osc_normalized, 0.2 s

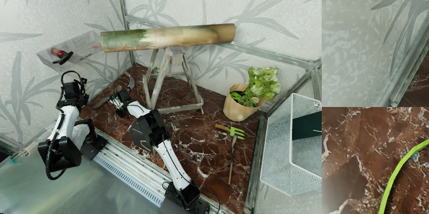R 236 289 17, 4 65 -76, 100 -6 0, 29. L 144 497 150, 42 74 -53, 50 -68 -54, 22. Camera -117 -236 782, 54 32 -78, 51 -86 0

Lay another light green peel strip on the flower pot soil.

[-0.008, 0.003, 0.001, -0.008, 0.004, -0.007, 0.98, 0.000, 0.000, 0.000, 0.000, 0.000, 0.000, 0.53]
